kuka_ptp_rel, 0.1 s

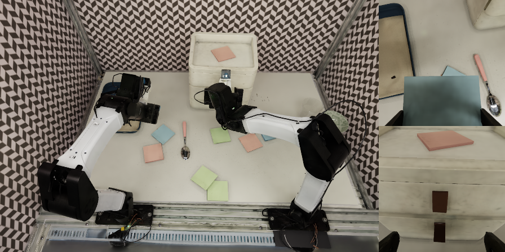R joints 45 102 70 4 44 19, 428 -46 198, 94 -4 -35, -4 -100 2, 93. L joints -13 71 63 -47 -1 0, 320 238 188, 56 -11 -82, -20 -98 -1, 76. Camera -198 47 859, 57 4 -82, 3 -100 -2

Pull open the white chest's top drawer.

R: PTP_REL {A1 -0.06, A2 0.04, A3 0.03, A4 -0.08, A5 -0.21, A6 0.02}
R: GRIP(93.8)
L: PTP_REL {A1 -0.08, A2 -0.07, A3 0.05, A4 -0.10, A5 -0.19, A6 -0.20}
L: GRIP(35.7)
